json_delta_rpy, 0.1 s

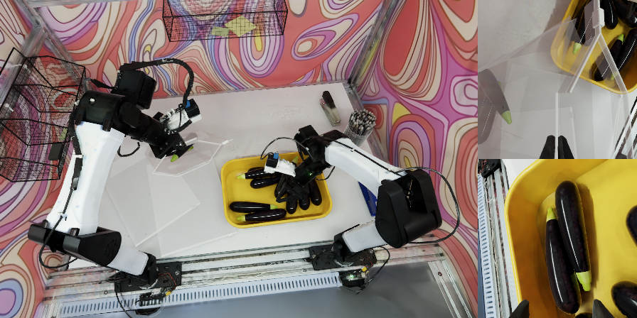R 184 -128 113, -24 63 -74, 85 -24 -48, 50. L 274 142 304, 19 -43 -88, -91 -42 1, 1. Camera -114 14 865, 50 -3 -86, -10 -99 -3

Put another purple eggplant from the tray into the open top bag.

{"right": {"position": {"x": -1.7, "y": -3.3, "z": -5.3}, "rotation": {"roll": -0.6, "pitch": -1.9, "yaw": 2.4}, "grip": 0.56}, "left": {"grip": 0.00}}
